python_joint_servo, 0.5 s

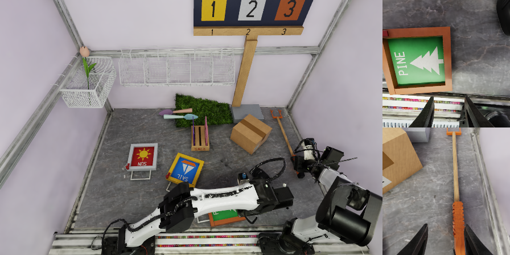R joints -33 83 38 -3 -25 -24, 333 -447 84, 73 0 -68, -1 -100 -1, 49. L joints -85 133 124 -78 -14 -87, 114 -149 101, 23 -2 -97, 11 -99 4, 41. Camera -117 64 877, 63 -1 -77, -1 -100 0
right.servo_j([-0.573, 1.441, 0.659, -0.050, -0.433, -0.416])
right.gripper.move(0.049)
left.servo_j([-1.492, 2.315, 2.170, -1.360, -0.248, -1.520])
left.gripper.move(0.041)

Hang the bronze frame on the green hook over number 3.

right.servo_j([-0.622, 1.550, 0.683, 0.065, -0.478, -0.448])
right.gripper.move(0.050)
left.servo_j([-1.490, 2.376, 2.153, -1.324, -0.281, -1.536])
left.gripper.move(0.042)
